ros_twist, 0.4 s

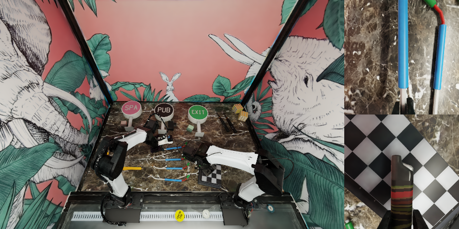R 158 -148 81, 14 -33 -94, -83 -55 7, 23. L 282 116 53, 1 -47 -88, -99 -15 7, 6. Camera -118 60 892, 64 -1 -77, 0 -100 1

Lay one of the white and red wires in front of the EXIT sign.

right_twist: {linear: {x: 0.030, y: 0.084, z: 0.000}, angular: {x: -0.17, y: -0.19, z: 0.65}}
right_gripper: {position: 0.019}
left_twist: {linear: {x: 0.033, y: 0.014, z: 0.123}, angular: {x: -0.14, y: 0.43, z: 0.50}}
left_gripper: {position: 0.002}
